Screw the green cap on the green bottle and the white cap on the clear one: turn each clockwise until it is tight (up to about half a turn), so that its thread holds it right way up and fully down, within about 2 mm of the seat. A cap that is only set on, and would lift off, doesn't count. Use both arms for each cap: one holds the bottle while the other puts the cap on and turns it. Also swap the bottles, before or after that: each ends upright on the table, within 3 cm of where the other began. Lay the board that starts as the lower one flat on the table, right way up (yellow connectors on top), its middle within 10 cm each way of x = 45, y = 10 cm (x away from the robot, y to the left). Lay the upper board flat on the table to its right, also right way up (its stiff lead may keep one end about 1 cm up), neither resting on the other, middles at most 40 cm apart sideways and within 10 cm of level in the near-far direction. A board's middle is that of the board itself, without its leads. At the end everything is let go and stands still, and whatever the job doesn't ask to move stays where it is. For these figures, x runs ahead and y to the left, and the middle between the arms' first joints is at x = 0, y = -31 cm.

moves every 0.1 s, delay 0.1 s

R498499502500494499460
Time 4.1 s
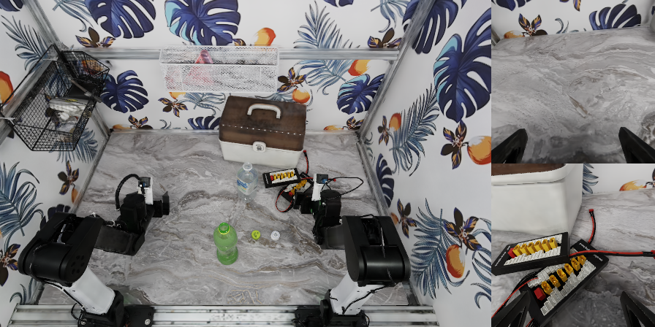C552 R561707384490542590599512506092 L422708381498541591600507499092

R497497504501489498460
R493495507501480496460
R491492511501474495478
R486490513502469494488
R482492511501465494500
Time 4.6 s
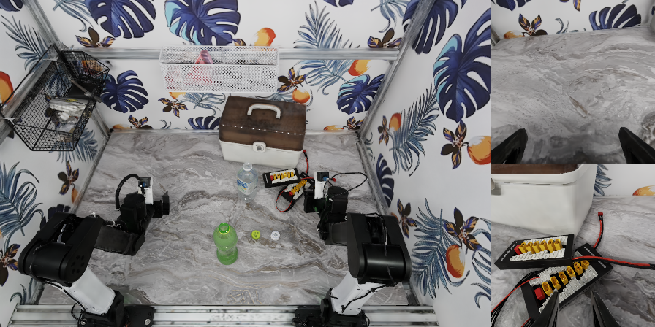C552 R561706386477541588597509521032 L422708381498541591600507499092

R480496508500463493500
R480497505500462493500
R480497503500461494500
R480498501499461494500
R481499499498461495500
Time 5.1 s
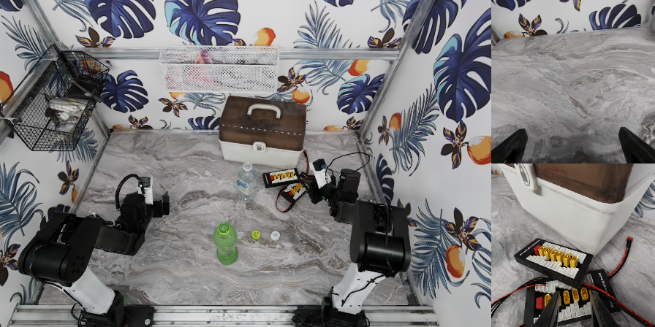C552 R558702393448542575582499557032 L422708381498541591600507499092

R481500496498462495500
R481501493497462496500
R482501490496462496500
R483501489495463497500
R483500486494463498500
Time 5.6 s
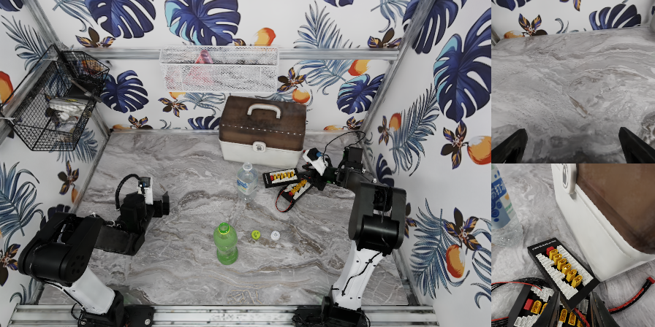C552 R555699401427547549550488586032 L422708381498541591600507499092

R482499482493464499500
R483498480493465499500
R482497475491469500500
R481495473490472501500
R484497471489481502500
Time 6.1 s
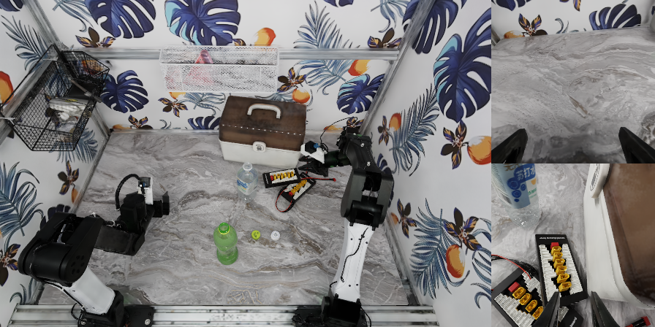C552 R553698406418554521512481597032 L422708381498541591600507499092

R488498471488488503500
R492499472488494503500
R494499480490497503500
R495499486492498502500
R495500488492499502500
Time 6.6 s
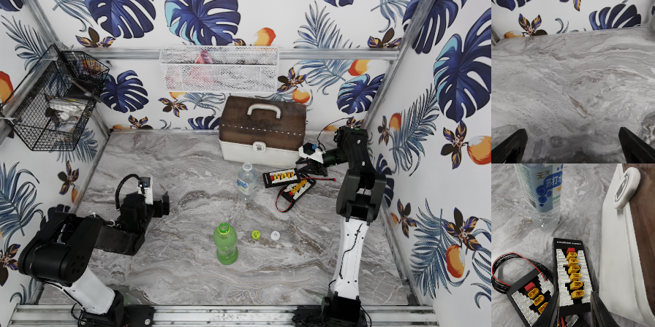C552 R551697402416554509500484599032 L422708381498541591600507499092

R495500489493499502500
R496500492494499502500
R497500494495500501500
R498500497497500501500
hold
